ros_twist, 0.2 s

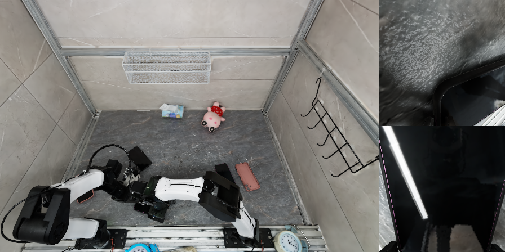R 110 58 25, -1 -1 -100, 95 -30 -1, 74. L 152 194 20, -16 -52 -84, -23 -80 55, 13. Camera -117 -57 888, 64 -1 -77, -1 -100 0

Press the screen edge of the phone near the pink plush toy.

right_twist: {linear: {x: 0.000, y: -0.002, z: 0.000}, angular: {x: 0.00, y: 0.00, z: 0.00}}
right_gripper: {position: 0.071}
left_twist: {linear: {x: 0.000, y: 0.000, z: 0.000}, angular: {x: 0.00, y: 0.00, z: 0.00}}
left_gripper: {position: 0.012}
